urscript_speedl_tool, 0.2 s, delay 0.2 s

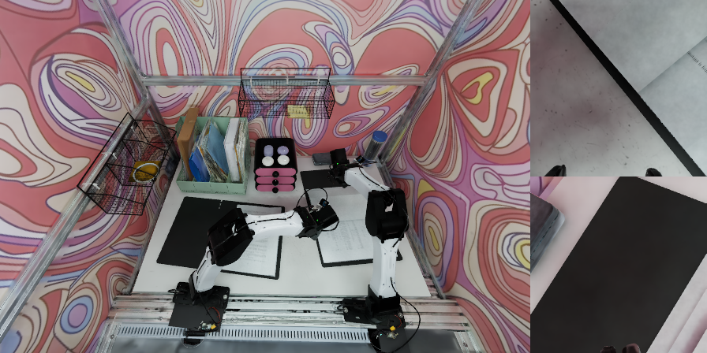R 354 815 658, 37 76 53, 59 25 -77, 2. L 158 817 413, 15 84 51, 80 20 -57, 43. Camera 891, -2 77 63, 100 2 0

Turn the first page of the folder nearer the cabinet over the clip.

speedl(in_tool([0.006, -0.045, 0.020, 0.38, 0.09, -0.65]), a=5) # right
rq_move(252) # right
speedl(in_tool([-0.100, -0.076, -0.023, 0.56, -0.34, -0.26]), a=5) # left
rq_move(137) # left
